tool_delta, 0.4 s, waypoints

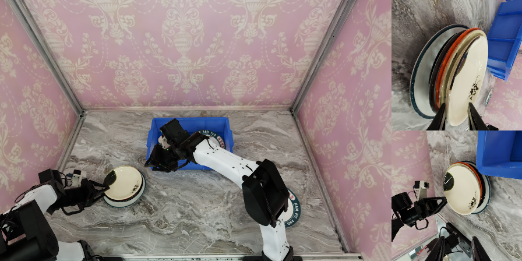R -167 715 416, -74 67 0, 67 74 -1, 34. L -354 816 368, 61 63 47, 49 -77 40, 27. Camera 887, 0 78 63, 100 1 0

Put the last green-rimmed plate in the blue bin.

R500500500500500500501 L474528477504498504501
